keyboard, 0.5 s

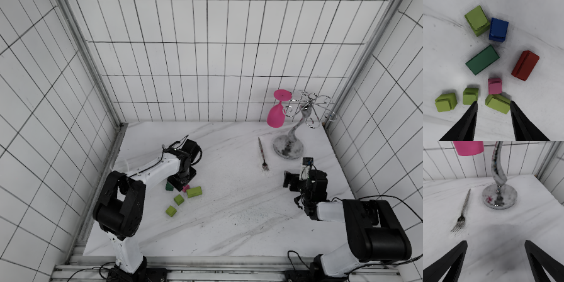R 365 817 503, 3 48 88, 100 3 -5, 94. L -122 818 465, -8 97 21, 63 -12 77, 50. Camera 893, 0 76 64, 100 0 0

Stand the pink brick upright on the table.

L> d4 f32 w9 k4 q1 j2 x1
